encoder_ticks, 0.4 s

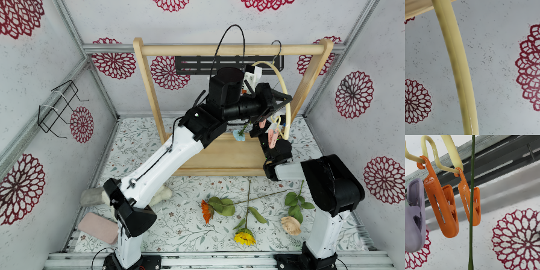R joints 14 114 51 82 -1 25, 498 -175 260, 90 25 36, 38 -84 -38, 1. L joints -47 113 130 -18 28 -69, 318 -163 487, 24 -97 -3, -34 -11 93, 6. Camera -59 59 798, 64 -1 -77, -1 -100 0
2209,3346,2627,2980,2041,2331,1,1517,3336,3527,1838,2369,1262,6

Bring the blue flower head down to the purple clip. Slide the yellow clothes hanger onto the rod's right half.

2209,3346,2627,2980,2041,2331,0,1472,3345,3512,1862,2218,1264,0
